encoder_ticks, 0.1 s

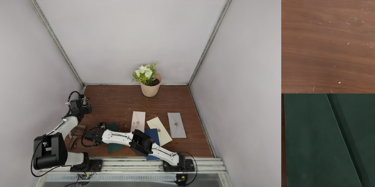R joints 76 146 128 -61 21 47, 181 193 17, 36 4 -93, 42 -90 13, 55. L joints 10 81 45 -4 0 0, 391 373 128, 74 13 -66, 17 -99 0, 0. Camera -107 -60 903, 63 0 -77, 0 -100 -1
2912,3714,3507,1358,2290,2580,55,2157,2968,2555,2001,2044,2046,0

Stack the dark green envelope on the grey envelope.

2888,3548,3332,1416,2293,2579,51,2157,2968,2555,2001,2044,2046,0
